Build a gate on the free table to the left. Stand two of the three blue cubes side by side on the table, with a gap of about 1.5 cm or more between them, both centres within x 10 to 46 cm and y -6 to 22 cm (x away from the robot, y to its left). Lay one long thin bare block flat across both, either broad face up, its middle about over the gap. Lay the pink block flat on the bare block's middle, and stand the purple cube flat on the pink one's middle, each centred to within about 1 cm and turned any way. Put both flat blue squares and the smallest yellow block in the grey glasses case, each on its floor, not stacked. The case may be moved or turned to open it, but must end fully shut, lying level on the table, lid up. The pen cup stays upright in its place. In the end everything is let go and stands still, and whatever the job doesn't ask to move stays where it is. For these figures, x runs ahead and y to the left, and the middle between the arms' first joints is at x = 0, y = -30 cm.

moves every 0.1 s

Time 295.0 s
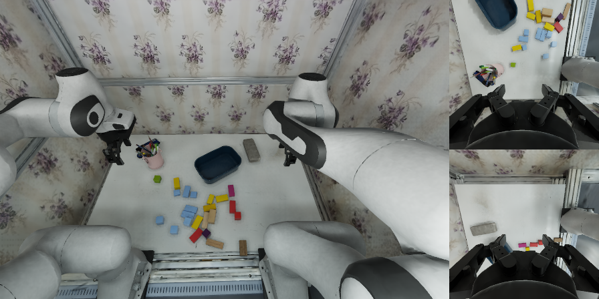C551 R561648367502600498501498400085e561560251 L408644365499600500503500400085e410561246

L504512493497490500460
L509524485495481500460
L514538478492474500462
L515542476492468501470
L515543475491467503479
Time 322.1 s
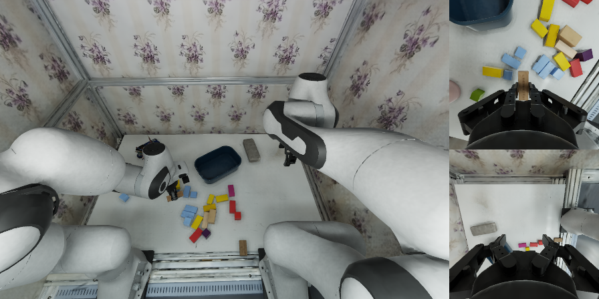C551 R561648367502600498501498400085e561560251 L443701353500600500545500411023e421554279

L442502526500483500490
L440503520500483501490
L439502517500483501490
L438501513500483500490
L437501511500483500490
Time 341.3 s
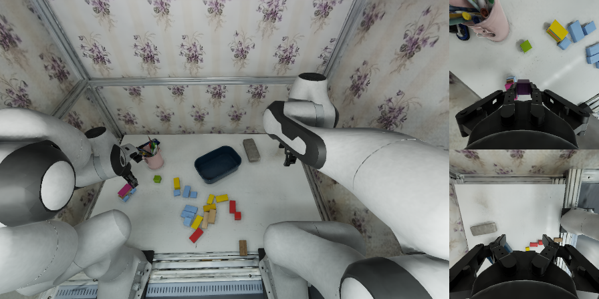C551 R561648367502600498501498400085e561560251 L396696364500600500579500438028e421554283

L455499496500482501490
L473506497500489500490
L482510498500495500490
L493508500
L497502502
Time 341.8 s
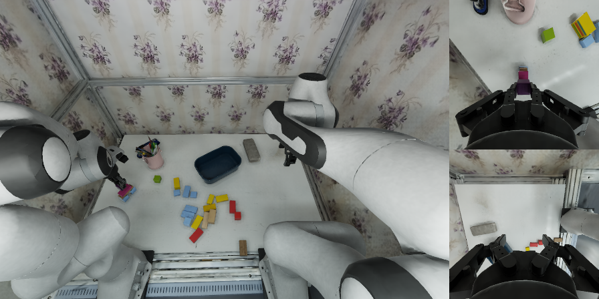C551 R561648367502600498501498400085e561560251 L382698362500600500589500454028e416553288

hold
hold
hold
hold
L500506499
L499513499
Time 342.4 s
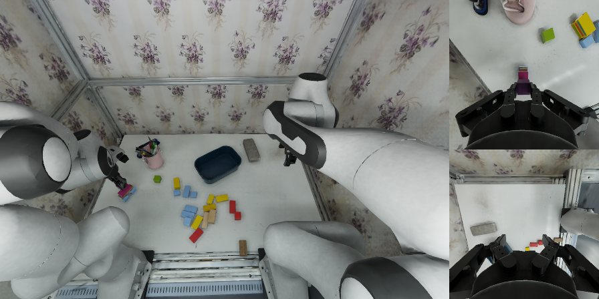C551 R561648367502600498501498400085e561560251 L382699362500600500589500454028e416553289

L499515500
L499512502
L499506502
L500504502
L499503501500500500514
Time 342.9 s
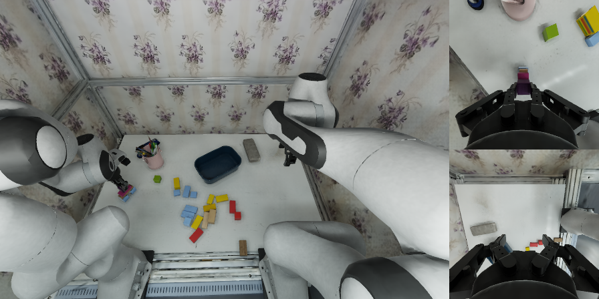C551 R561648367502600498501498400085e561560251 L382703362499600500589500454028e411554294

L499501501500500500512
L500501500500500499512
L500501501500500499506
hold
hold
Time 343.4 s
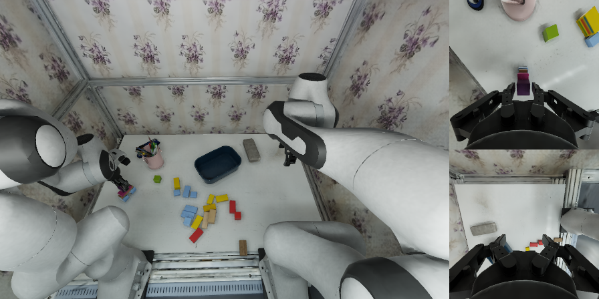C551 R561648367502600498501498400085e561560252 L382703362500600500589500454040e412554293

hold
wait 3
R497509512500507500500 L500491499
R494518523500514500500 L500482500
R490531540500520500500 L501467500
R488535547501525500500 L502460500
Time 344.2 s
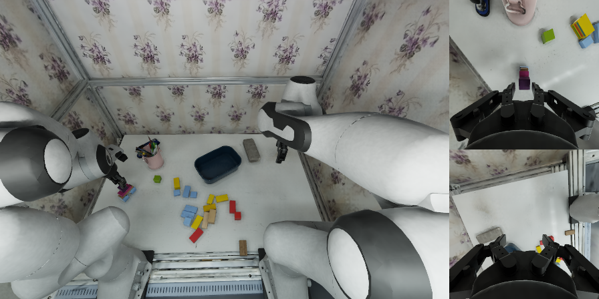C551 R558657378501600498477498403085e560556266 L381694363500600500589500454040e418554286

R487537552501528499500 L502459499500500500540
R487538552501529499500 L502461499500500500540
R486538554501529500500 L502469499500500500540
R487538553501529500500 L502474500500500499534
R488538553501529499500 L501488500500500499525
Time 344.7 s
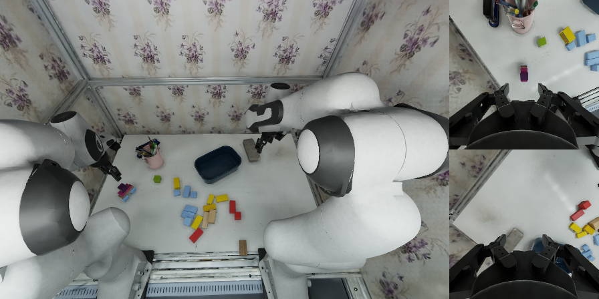C551 R551678405500600499428499430085e559555304 L381678362499600500589500454071e430556271

R488538553501529499500 L502497500500500499518
R488537552501528500500 L502502499500500500509
R488536550501527500500
R490531542500522499500
R492528534500518499500
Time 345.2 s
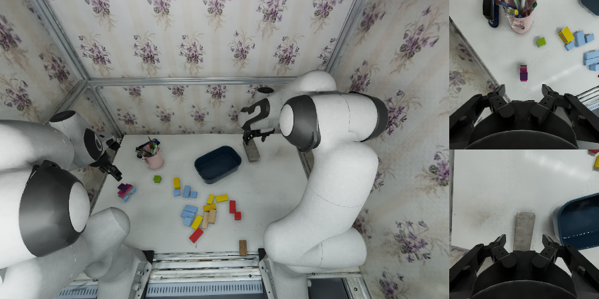C551 R544697429500600499404500472085e560567332 L381677362500600500589500454085e430556271

R496520521500512500500
R498516511501506500500
R499508503
R499502501
hold
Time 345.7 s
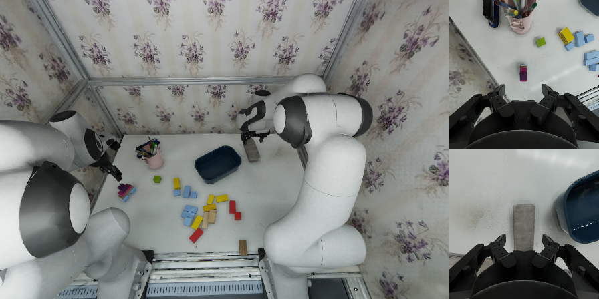C551 R543703434500600500402500481085e559573339 L382677362500600500589500454085e430556271

hold
hold
hold
R500512500
R499525501
R499532502
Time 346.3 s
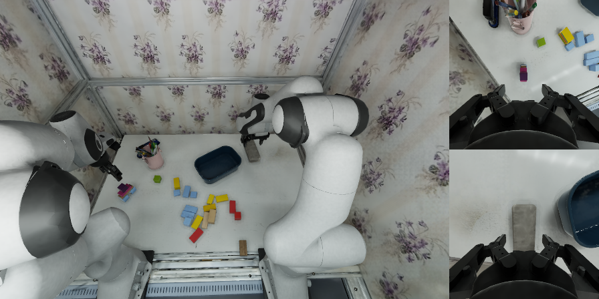C551 R543709433500600500402500481085e558575341 L382677362500600500589500454085e430556271

R499529503
R500516503
R500510502
R500506502
R500503502
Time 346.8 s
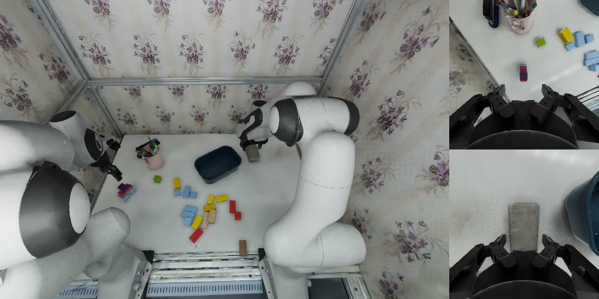C551 R543717434500600500402500481085e558579345 L382677362500600500589500454085e430556271

R500500502500500499460
R500499501500500499460
R500500501500500500460
R500500501500500500460
R500500501500500500460
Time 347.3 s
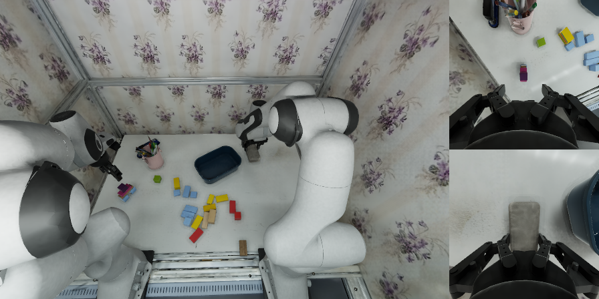C551 R543716434501600500402501481062e558579345 L382677362500600500589500454085e430556271

R500500500500500500460
R500500500500500500460
R504498493500494500460
R509496486500488500490
R516497474500483500490
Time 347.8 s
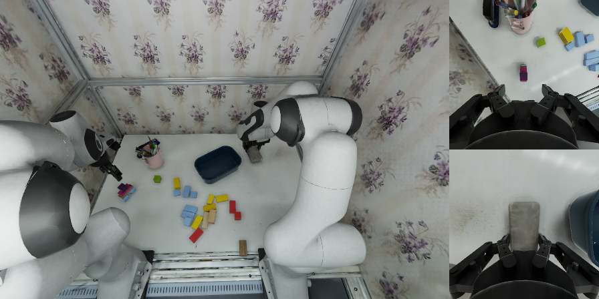C551 R546716430501600500405501468062e559577343 L382677362500600500589500454085e430556271

R520497468500480501490
R520499465500479501490
R520498467500479500490
R519498467501480500490
R519498467501480500490
